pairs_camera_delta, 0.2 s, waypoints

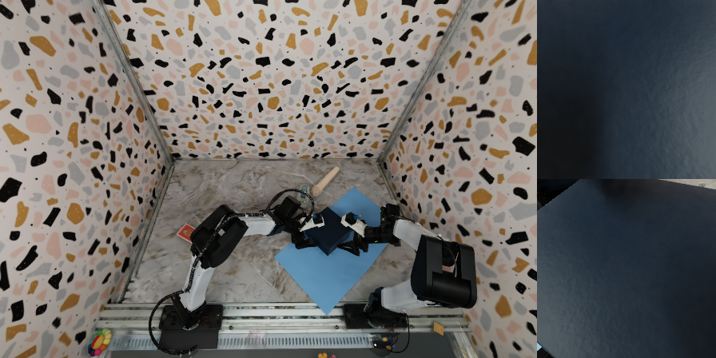R 289 224 865, -73 21 65, 39 -65 66, 86. L 176 223 894, 79 40 46, 2 74 -68, 87. Camera 882, 1 -64 -77

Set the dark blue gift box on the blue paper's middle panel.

R: position x=+46 y=+10 z=-11 rotation rx=+0.1 ry=-3.8 rz=-0.5 grip=-1 | L: position x=+73 y=-10 z=-25 rotation rx=+2.9 ry=+2.9 rz=-4.8 grip=-1
